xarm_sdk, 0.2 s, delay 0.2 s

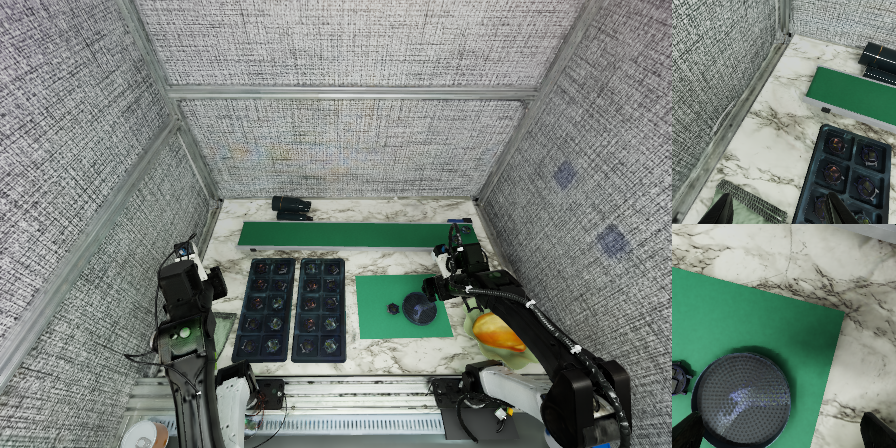R 267 -251 117, 45 13 -88, 27 -96 -1, 92. L 220 393 267, 78 32 -54, 38 -93 0, 52. Camera -131 69 885, 64 -1 -77, -1 -100 1
right.set_servo_cartesian([267.4, -250.6, 116.7, -179.4, -28.0, 15.3])
right.set_gripper_position(846)
left.set_servo_cartesian([219.6, 392.8, 267.2, -179.6, -57.1, 21.8])
left.set_gripper_position(477)

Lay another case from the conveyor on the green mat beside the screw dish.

right.set_servo_cartesian([266.4, -252.5, 115.7, -179.9, -27.9, 14.9])
right.set_gripper_position(848)
left.set_servo_cartesian([219.7, 392.9, 267.0, -179.7, -57.1, 21.9])
left.set_gripper_position(479)
